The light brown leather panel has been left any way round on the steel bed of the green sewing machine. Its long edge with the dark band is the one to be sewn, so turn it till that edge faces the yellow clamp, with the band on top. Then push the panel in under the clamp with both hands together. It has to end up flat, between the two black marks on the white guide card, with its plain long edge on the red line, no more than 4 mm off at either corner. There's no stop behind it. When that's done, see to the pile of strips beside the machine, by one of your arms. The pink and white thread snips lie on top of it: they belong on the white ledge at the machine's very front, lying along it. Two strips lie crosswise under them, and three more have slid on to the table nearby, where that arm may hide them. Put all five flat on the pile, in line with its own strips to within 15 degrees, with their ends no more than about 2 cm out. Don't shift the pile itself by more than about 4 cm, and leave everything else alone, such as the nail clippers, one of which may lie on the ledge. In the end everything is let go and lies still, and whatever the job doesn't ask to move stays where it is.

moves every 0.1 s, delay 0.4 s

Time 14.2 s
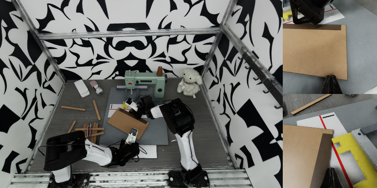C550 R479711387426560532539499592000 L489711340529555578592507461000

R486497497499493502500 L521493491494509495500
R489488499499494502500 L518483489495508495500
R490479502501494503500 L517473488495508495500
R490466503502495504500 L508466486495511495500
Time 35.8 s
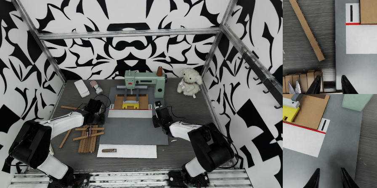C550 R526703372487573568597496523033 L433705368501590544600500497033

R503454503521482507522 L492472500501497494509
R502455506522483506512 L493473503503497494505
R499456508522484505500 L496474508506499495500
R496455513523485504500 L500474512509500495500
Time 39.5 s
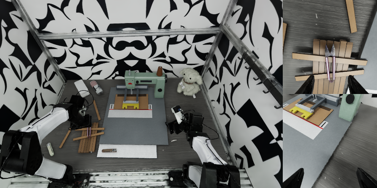C550 R546691360460558571587499550089 L415698354503598517599495515055

R499502499 L504514491494496500500
L505520488491495501495
L506525488489494501495
L504526490488495501500
L502525493489496501500
L501521496490497501500
L500519498492497502500
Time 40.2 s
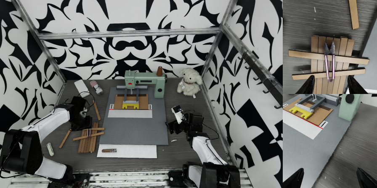C550 R546691360460558571587500549089 L417700352502599514598495517052

L501513500494498501500
L501507502497498501500
L501503504499498500495
L501502504499498500495
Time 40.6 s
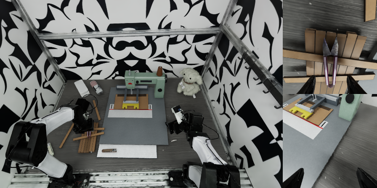C550 R546691360460558571587500549089 L417707349501600503598498519051

L501502504499499500492
L501502504499499500492
L501502504500499500492
L501501503500499500492
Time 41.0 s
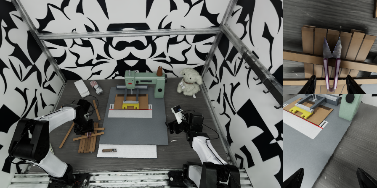C550 R546691360460559571587500549089 L417709348501600500598499520048

L501500502500499500492
L501500502500500500492
L501500500500500500492
L500500499500500500492
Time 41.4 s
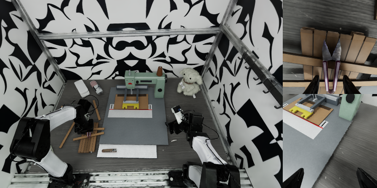C550 R546691360460559570587500549089 L417710349501600499598500521037

L500501499500500500492
L500500499500500500492
L500500499500500500492
L500500499500500500492
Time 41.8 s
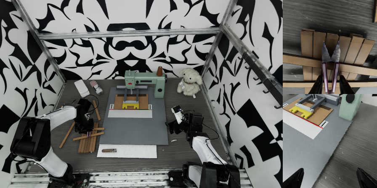C550 R546691360460559570587500549089 L417710350501600499598500521025

L500501499500500500493
L500500499500500500493
L500500499500500500495
L500500499500500500495
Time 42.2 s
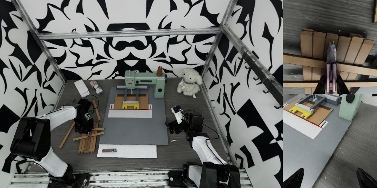C550 R546691360460559570587500549089 L417710350501600499598500521016

L500493499503501500506
L501486499506501499500
L507476497511506499500
L512469495515511498500
